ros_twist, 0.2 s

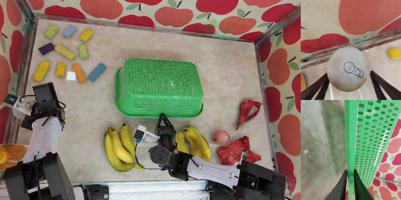R 284 -5 88, 97 -2 -25, 25 -1 97, 13. L 322 488 43, 22 62 -75, 94 -35 -1, 89. Camera 149 194 849, 26 -19 -95, -5 -98 19

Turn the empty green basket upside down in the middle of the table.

right_twist: {linear: {x: -0.004, y: -0.002, z: -0.029}, angular: {x: -0.02, y: 0.04, z: -0.01}}
right_gripper: {position: 0.000}
left_twist: {linear: {x: 0.000, y: 0.000, z: 0.000}, angular: {x: 0.00, y: 0.00, z: 0.00}}
left_gripper: {position: 0.089}
